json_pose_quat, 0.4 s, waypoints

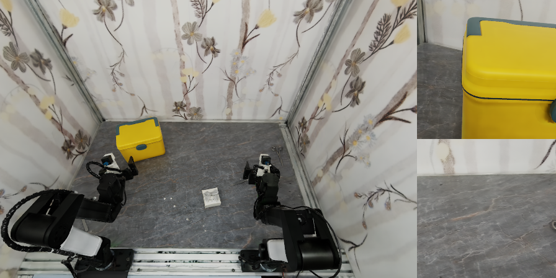R 354 -303 133, 97 -4 -24, -4 -100 -1, 95. L 360 312 138, 97 21 -14, 23 -97 12, 95. Camera -119 -78 886, 64 0 -77, 1 -100 1
{"right": {"position": [0.354, -0.303, 0.133], "rotation": [0.010, 0.786, -0.017, 0.618], "gripper": 0.095}, "left": {"position": [0.360, 0.312, 0.138], "rotation": [0.033, -0.744, -0.125, -0.655], "gripper": 0.095}}

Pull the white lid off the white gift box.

{"right": {"position": [0.317, -0.233, 0.127], "rotation": [0.019, 0.925, 0.031, 0.377]}, "left": {"position": [0.288, 0.178, 0.116], "rotation": [0.015, -0.801, -0.059, -0.595]}}
